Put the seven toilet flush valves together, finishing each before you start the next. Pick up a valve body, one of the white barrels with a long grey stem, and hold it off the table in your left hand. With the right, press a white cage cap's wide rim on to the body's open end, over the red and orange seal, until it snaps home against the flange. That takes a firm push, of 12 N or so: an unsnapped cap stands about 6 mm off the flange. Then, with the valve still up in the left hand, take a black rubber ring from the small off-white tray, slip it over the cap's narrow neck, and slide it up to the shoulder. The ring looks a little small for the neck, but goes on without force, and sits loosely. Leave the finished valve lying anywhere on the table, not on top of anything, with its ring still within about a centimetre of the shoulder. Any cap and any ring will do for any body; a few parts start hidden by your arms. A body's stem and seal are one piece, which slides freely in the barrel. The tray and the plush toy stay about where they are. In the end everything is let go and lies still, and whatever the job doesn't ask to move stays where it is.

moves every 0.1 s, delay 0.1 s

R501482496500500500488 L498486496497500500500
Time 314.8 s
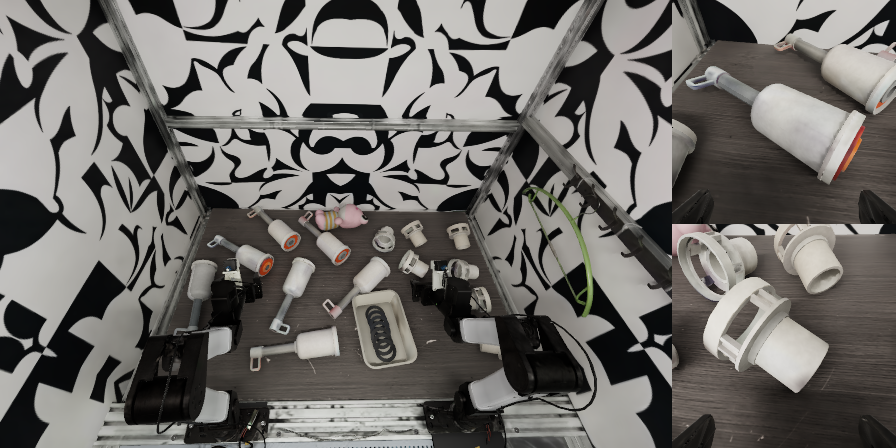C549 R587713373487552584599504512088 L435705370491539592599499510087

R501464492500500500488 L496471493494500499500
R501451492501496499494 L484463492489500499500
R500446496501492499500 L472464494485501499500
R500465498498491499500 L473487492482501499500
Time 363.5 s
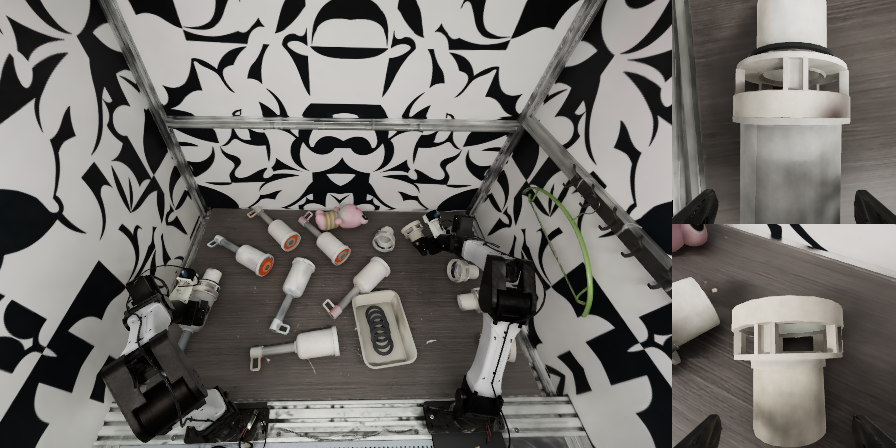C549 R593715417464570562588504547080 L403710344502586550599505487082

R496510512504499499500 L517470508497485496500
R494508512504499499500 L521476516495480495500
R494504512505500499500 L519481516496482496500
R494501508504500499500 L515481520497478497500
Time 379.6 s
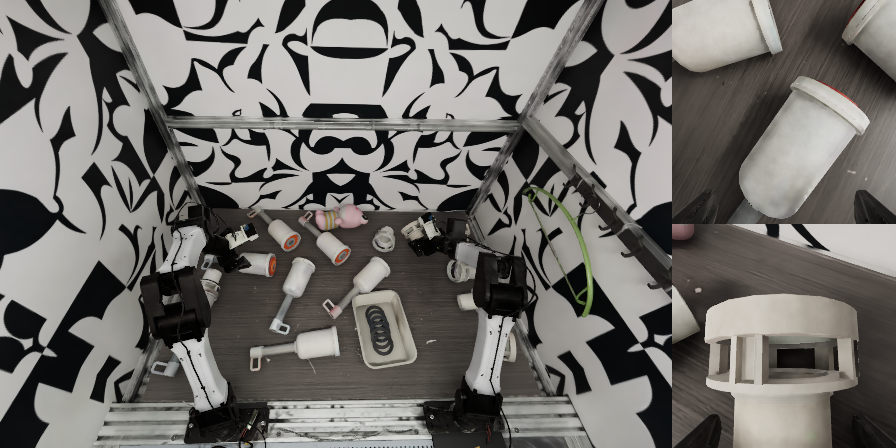C549 R592720421464567565588501547080 L435701385544584531543510410082

L509498494505531500500
L509498494504531499500
L509498494504531499500
L510499494503530499500
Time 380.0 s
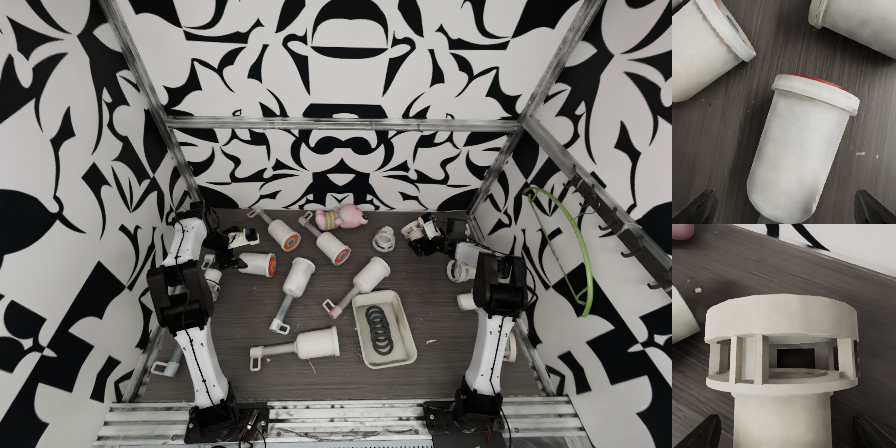C549 R592720421464567565588501547080 L435703386547586521514515402082

L511501492503529499500
L510499492502521498500
L509498491500513498500
L508496492500507497500
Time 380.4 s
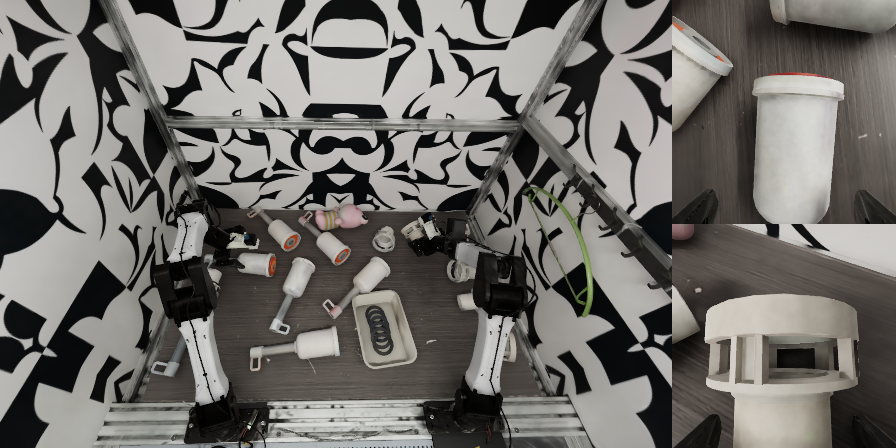C549 R592720421464567565588501547080 L435704386549586512491518402082

L507496495500504497500
L506496497500502497500
L505496498500501497500
L505496498500501497500
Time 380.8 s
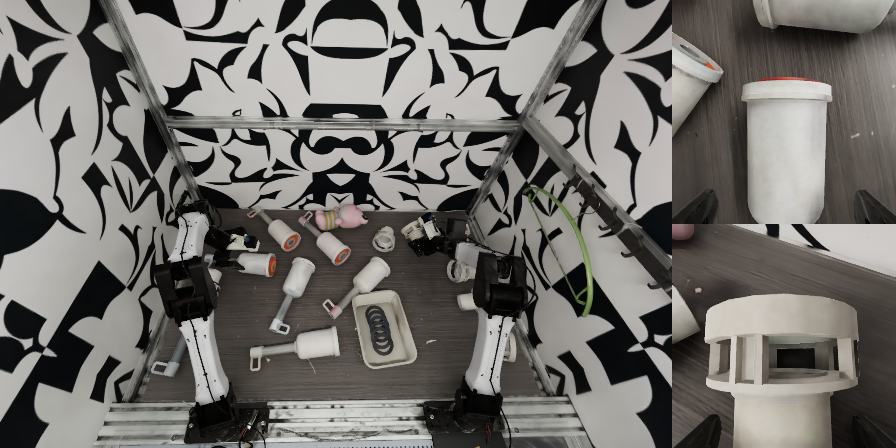C549 R592720421464567565588501547080 L436704385549586509487518403082

L505496499500500497500
L504496501501500497500
L503496501
L502497502
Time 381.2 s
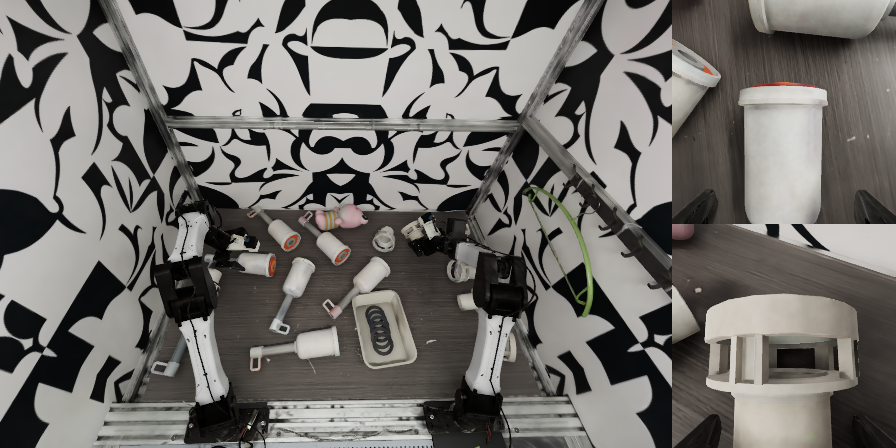C549 R592720421464567565588501547080 L437704384551586508486518402082

L501498501
L500498501
hold
hold
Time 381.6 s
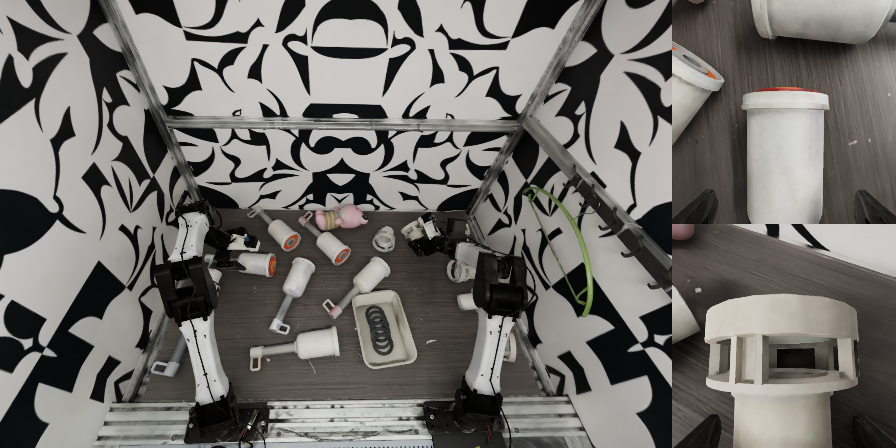C549 R592720421464567565588501547080 L437703384552585509487518403082

hold
L504511502500500501506
L508522503500500501506
L508523503
L508523504
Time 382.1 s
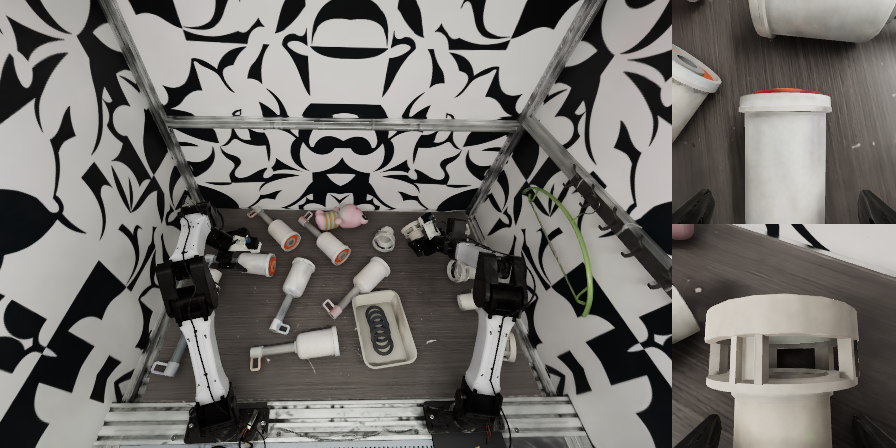C549 R592720421464567565588501547080 L439706384552585508486518403087

L505519507
L505521505
L504521504
L502517504
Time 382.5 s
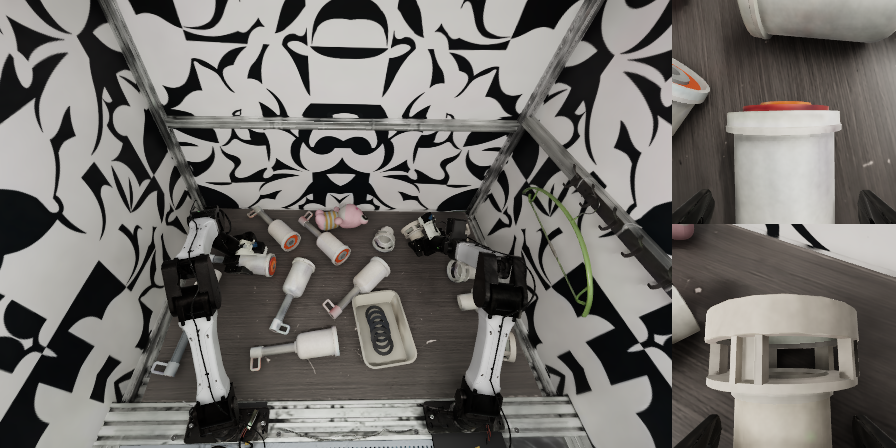C549 R592720421464567565588501547080 L442712385552585508485518403087

L501515504
L502515503
L503517501
L503518500
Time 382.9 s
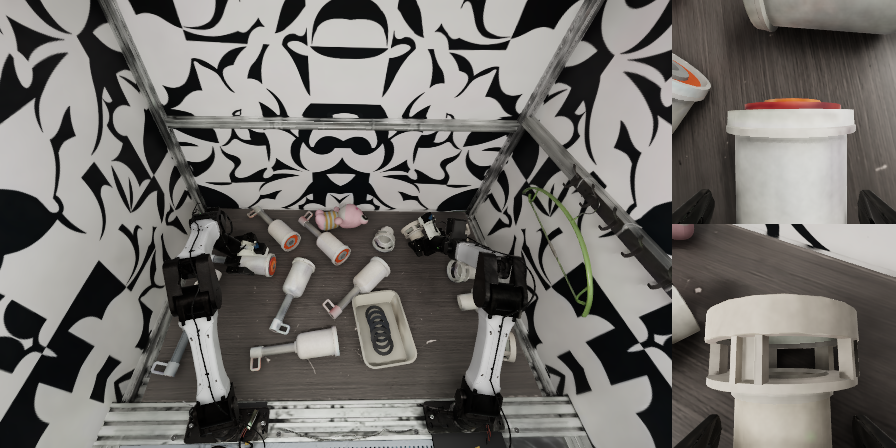C549 R592720421464567565588501547080 L442714387552585510485520403087

L503519500
L502517499
L501516498
L500514498
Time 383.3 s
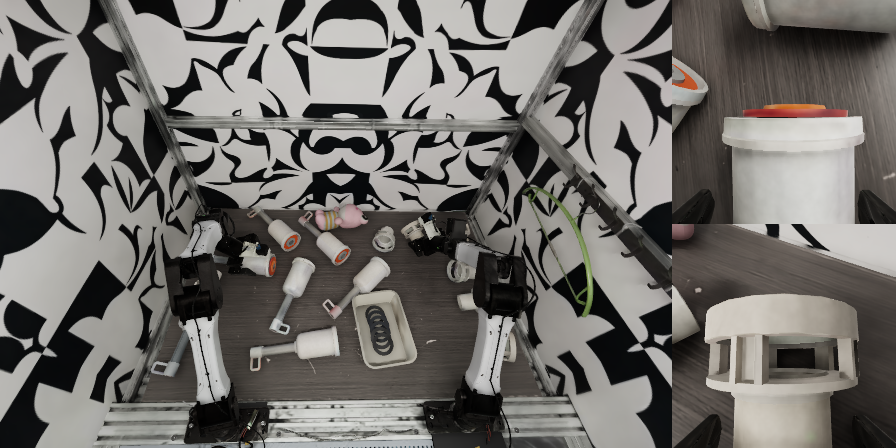C549 R592720421464567565588501547080 L443715387552585510485521403087

L500513498
L500513497497499500500
L500513497497499501500
L500512497
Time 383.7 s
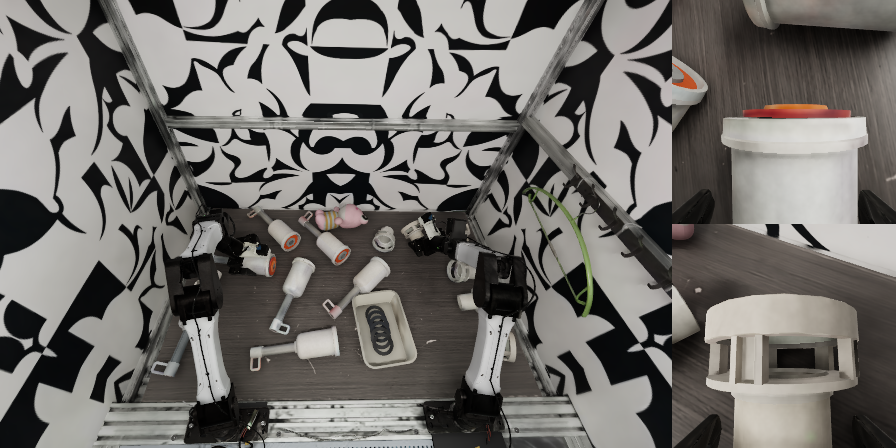C549 R592720421464567565588501547080 L443716387552585510486521403087

L500508498
L499503500
L498501500
L498500500
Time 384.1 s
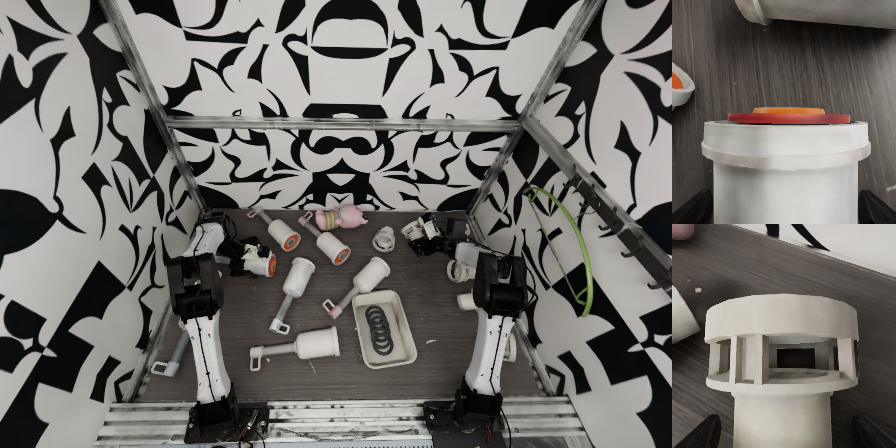C549 R592720421464567565588501547080 L444719387552585509486519403087

L498500500
hold
hold
hold
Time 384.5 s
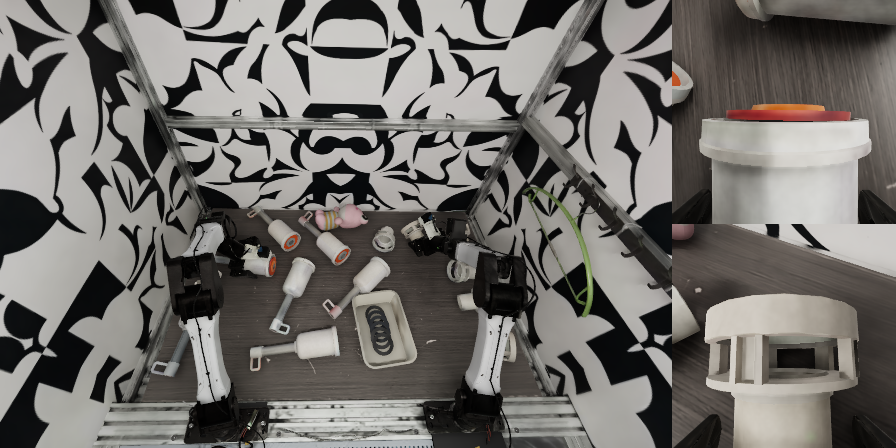C549 R592720421464567565588501547080 L443719387551586509486518403087

hold
R500499500500500500460 L500499500500500499471
R500499500500500500460 L500499500500500499471
R500499500500500500476 L500499500500500499483
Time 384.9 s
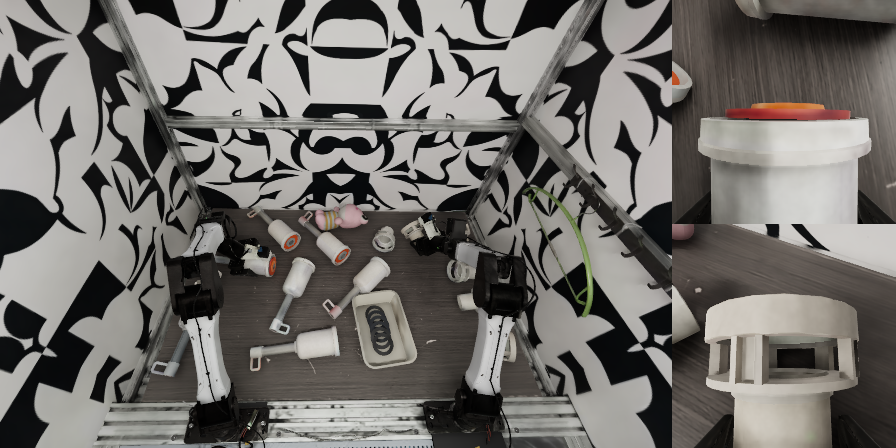C549 R592720421464567564588501547056 L443719387551586509486518403073

R501499500500500500488 L501499500500500499487
R500499500500500500488 L501499500500500499488
R500499500500500500488 L501499500500500499487
R499482498 L502481501502502499490
R499464496 L503463501504503499490
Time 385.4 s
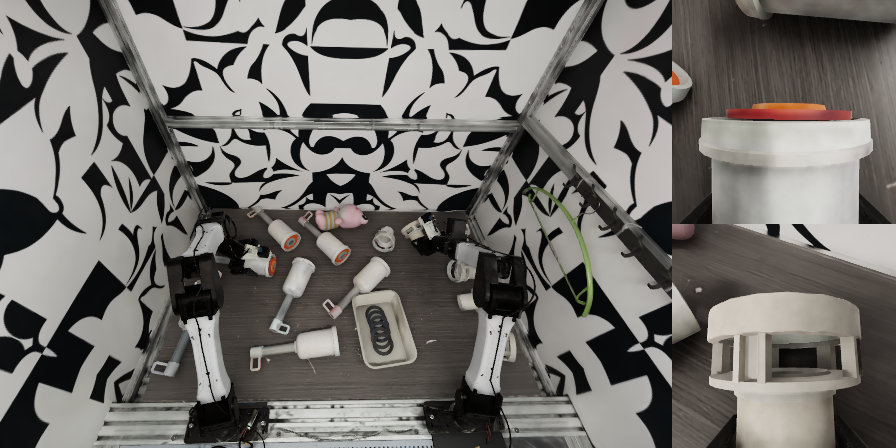C549 R592720421464567564588502548051 L443719386551586509486518403071

R491450481 L514444503509506498490
R484436468 L525432502514509497490
R479437463504500499490 L535434498516511496490
R476449462503499499490 L541434496517511495490
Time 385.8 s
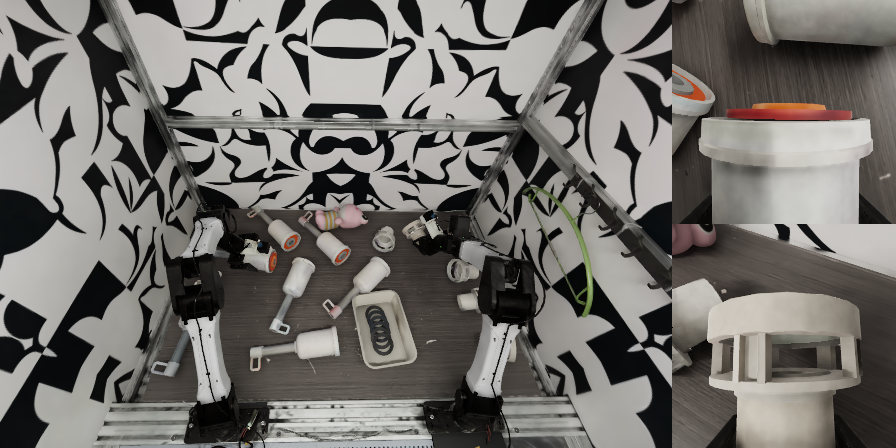C549 R589710414464569562588503548051 L446711387552585509482521404071

R478465465 L541439496518510495490
R487483474 L529455496513507495490
R488487473497499497490 L529465494513507495490
R486483471496498495490 L533469493514507494490
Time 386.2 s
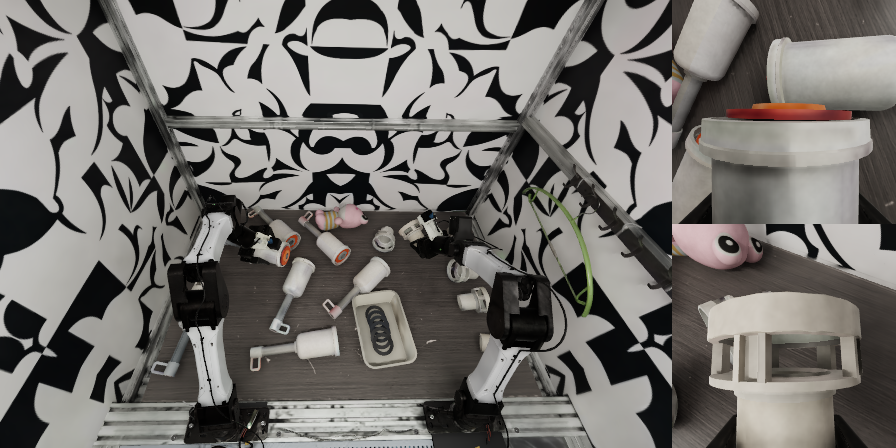C549 R583700403462569562587502550051 L458698386555582513473533409071

R482477464496496494490 L538467490515508494490
R485478472498496495490 L532464496516507495490
R486480470498495494490 L534463495517507493490
R486485467496495493490 L534467492517506492490
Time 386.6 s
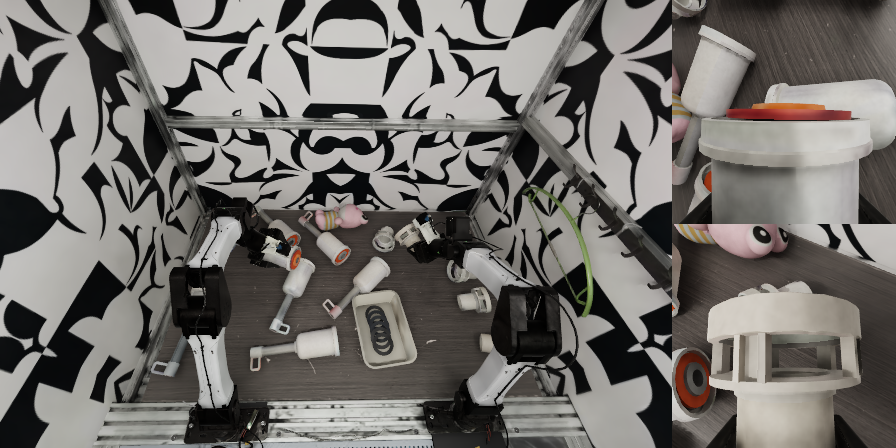C549 R577695394463573557585502553051 L468695381559580513467539414071

R482487460494494492490 L537470487516507492490
R485487468496495493490 L530470493515505493490
R486486468497495493490 L532470492516506492490
R487489465496495493490 L533472487516507491490
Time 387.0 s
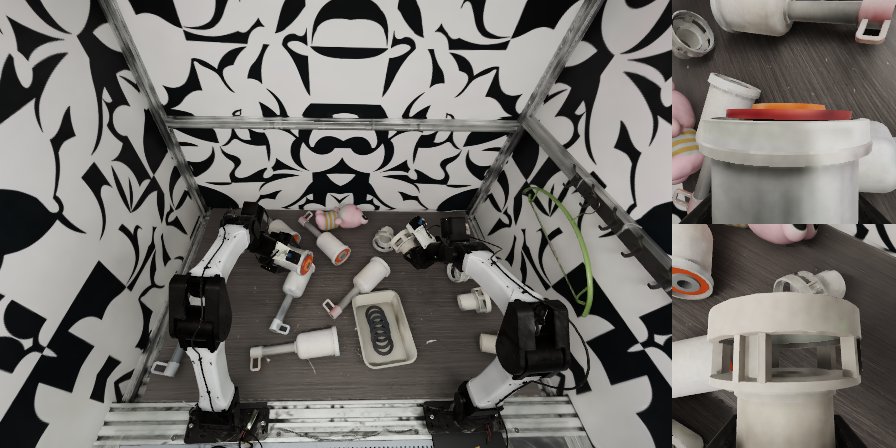C549 R571691385463578551582501558051 L478692376563576514462546420071

R483488459494494492490 L535475481516508490490
R487489468496495494490 L527473488515506491490
R487489468496496493490 L528473486514505492490
R487489467496496493490 L527475482513503492490
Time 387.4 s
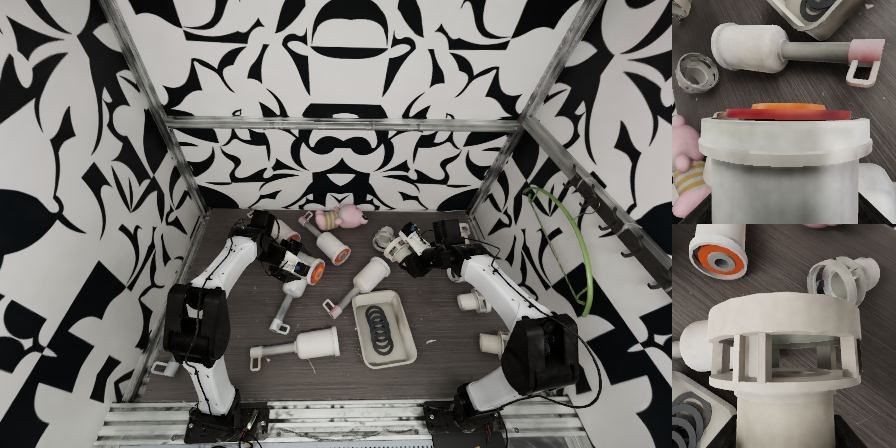C549 R565689375464582544578500563051 L487692369568572514459553426071

R482487461495495492490 L528478474512503492490
R486486469497496494490 L523477481511502493490
R487485470497497494490 L519477483511501494490
R487485470497498494490 L514479482510500495490
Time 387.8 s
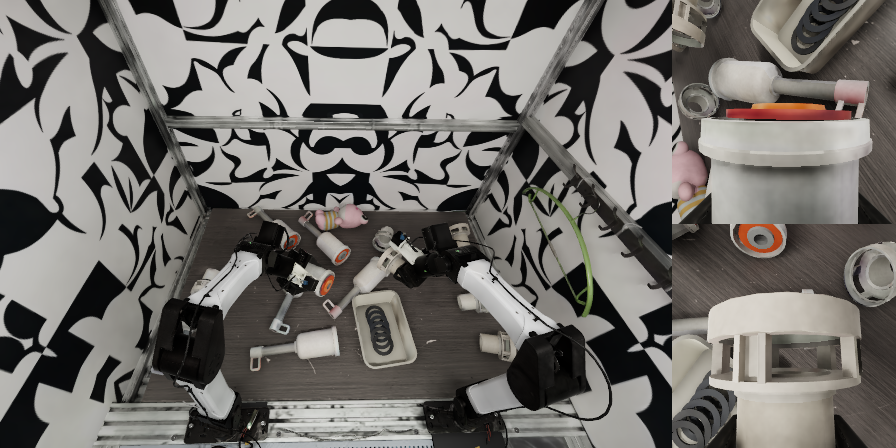C549 R559687364467587537573499568051 L495691359571569514458557430071

R481482466496497494490 L512483474509499495490
R485481474498498496490 L509482482509498496490
R487480475498498495490 L506482494509498497490
R486482473498498494490 L502482506509498497490
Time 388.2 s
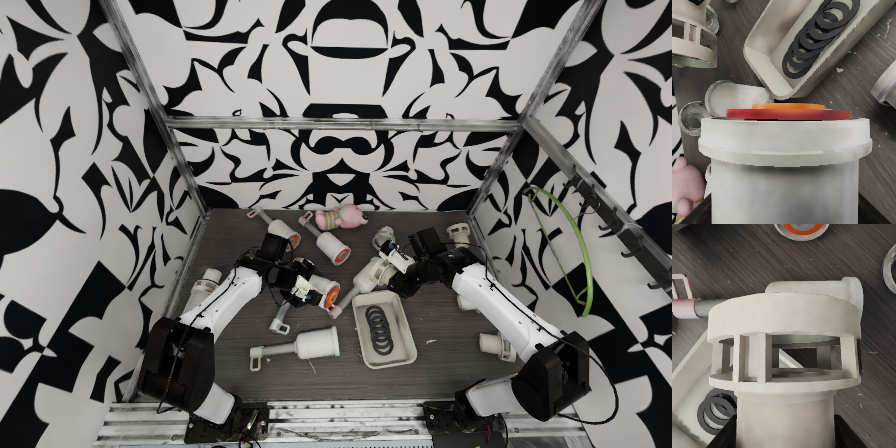C549 R552685354470591529568499573051 L498691350573567513458559431071

R480482467497497494490 L499485510508497498490
R485484473498498495490 L499486508507498498490
R486484475497499495490 L499486508507498498490
R484484475497500495490 L499486507507498498490
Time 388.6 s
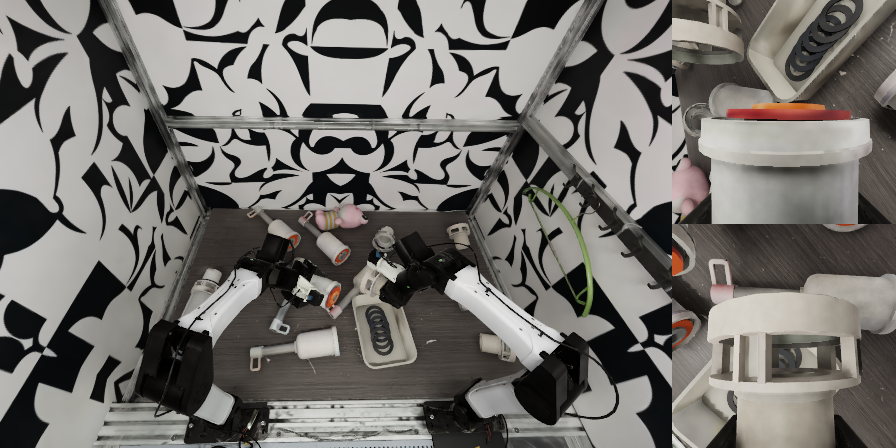C549 R545683345473594523563500577051 L499690350573567514459560431071

R478483471497498494490 L499487506507498498490
R482490477497499495490 L499489505505499499490
R482495481495499493490 L499495503503499499490
R482498486495500493490
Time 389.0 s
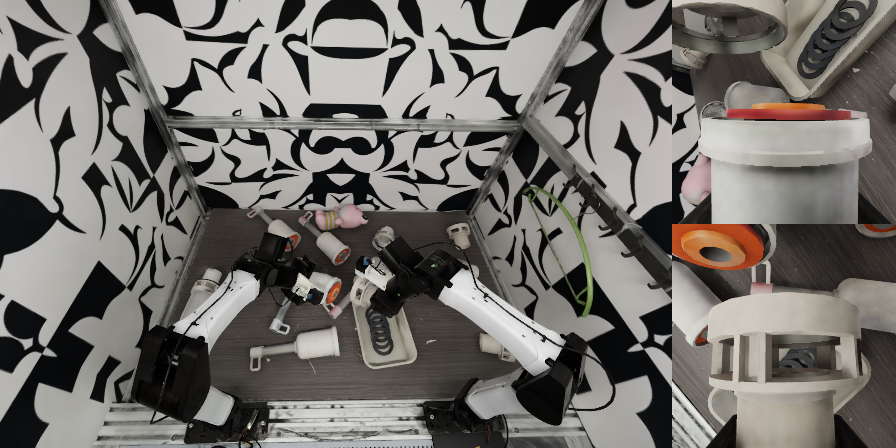C549 R537678336474595519559500581051 L499686352574565519461564434071

R478496488496499493490
R479496488496499494490
R488496492497501495490
R492498499498501496490
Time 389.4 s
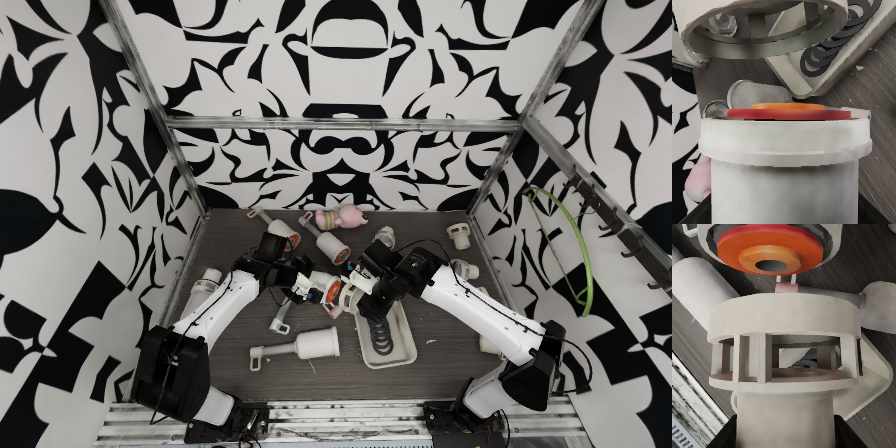C549 R529678332479597513556501583051 L499686352574564520461565435071

R494499503499501496490
R492499505500501497490
R491500505500500497490
R492500504
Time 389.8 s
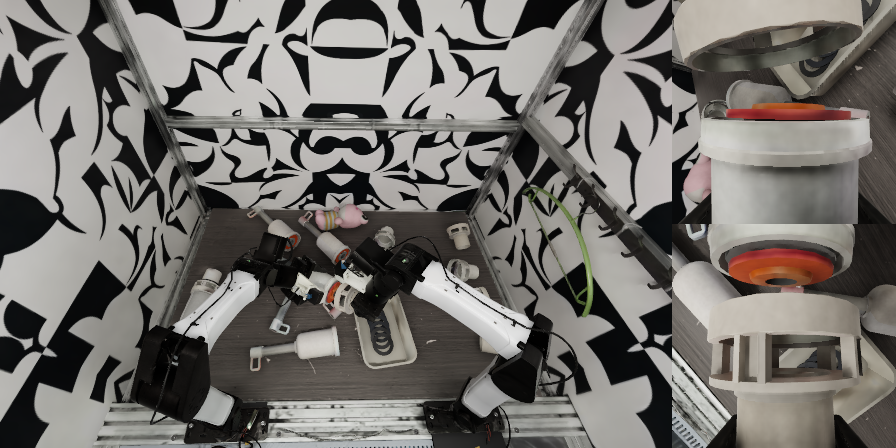C549 R527678332481598511556502583051 L499687352574564520461565434071

R492499505
R492499505
R494498504
R496499503
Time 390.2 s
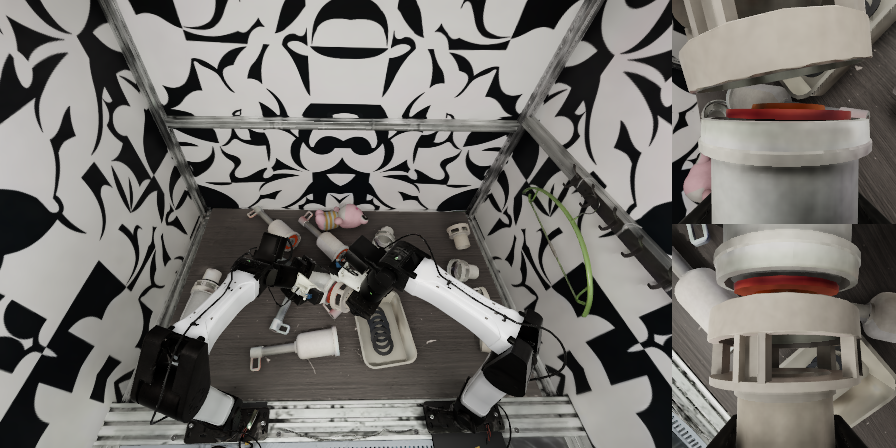C549 R524678333481598510556502583051 L499687352574564520461565434071

R499499502
R500499501
R500499501
R499499501
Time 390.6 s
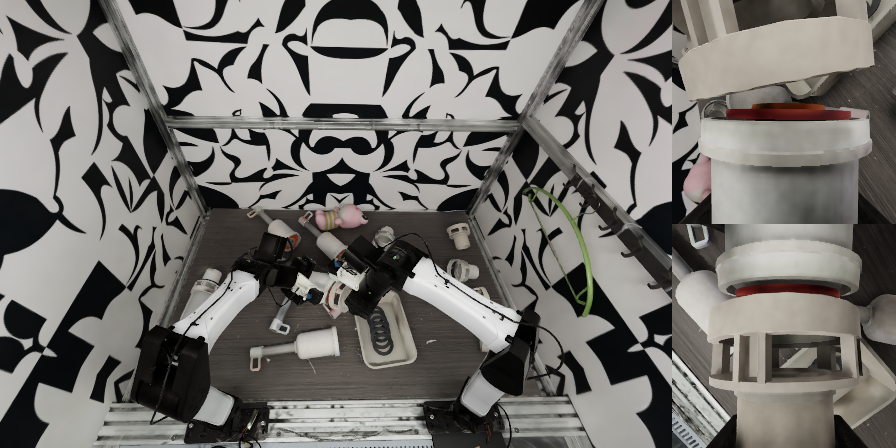C549 R524678333481598510556502583051 L499687352574564520461565434071

R500499502
hold
hold
hold
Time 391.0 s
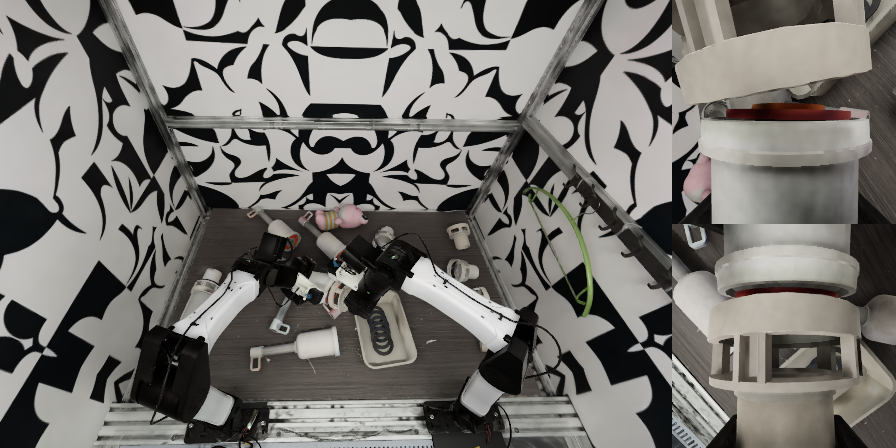C549 R523678334483598511556501583051 L499687352574564520461565434071

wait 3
L502500498
L504499496
L506499494
L507498494
